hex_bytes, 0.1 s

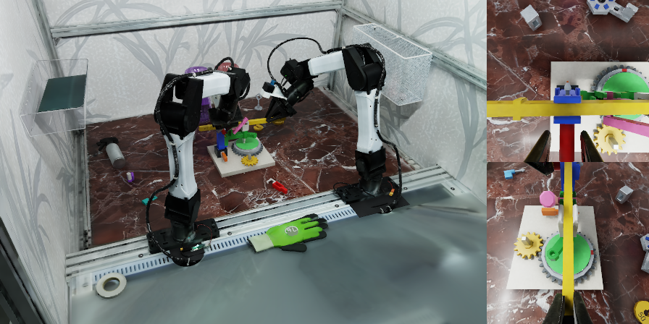R 89 731 1247, -72 65 -26, -35 -2 94, 10. L -72 717 1152, -17 89 43, 94 1 35, 28. Camera 861, 0 60 80, 100 0 0

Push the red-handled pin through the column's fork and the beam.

800800800800800800FFF800800800800800800B04
